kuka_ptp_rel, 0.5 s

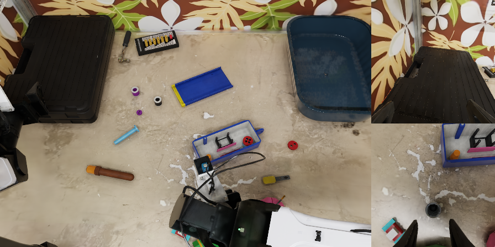R joints 73 92 54 -33 24 49, 160 -1 67, 47 17 -87, 34 -94 0, 41. L joints 29 95 30 55 19 0, 403 467 150, 97 17 -17, 18 -98 5, 93. Camera 18 24 703, 47 5 -88, 3 -100 -4

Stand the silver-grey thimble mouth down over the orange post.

R: PTP_REL {A1 -0.98, A2 3.38, A3 -1.70, A4 5.37, A5 -0.03, A6 -0.58}
R: GRIP(41.7)
